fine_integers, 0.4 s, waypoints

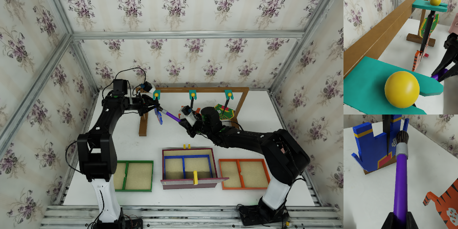R 414 -8 143, 61 66 -43, 76 -65 8, 14. L 478 109 221, 23 -89 -38, -96 -26 3, 12. Camera -109 95 891, 61 -6 -79, -10 -99 0
41443,-768,14253,-21316,-10494,-14011,1436,47752,10915,22113,17263,-12929,11211,1189

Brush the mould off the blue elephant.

41277,-451,13481,-21205,-10610,-14023,0,48035,10968,22190,17280,-13060,11322,15
